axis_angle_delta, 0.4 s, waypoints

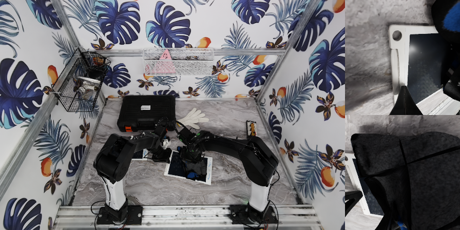R 252 -15 47, 3 19 -98, -22 -96 -19, 30. L 259 87 18, -12 -44 -89, -18 -87 46, 0. Camera -121 60 897, 63 0 -77, 0 -100 -1

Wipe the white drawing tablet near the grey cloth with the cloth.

right position: -1.2 -1.6 -2.4; rotation: -0.82 0.57 0.00 5.6; gripper: 0.0
left position: -0.7 0.6 -1.3; rotation: 0.89 0.45 0.00 2.2
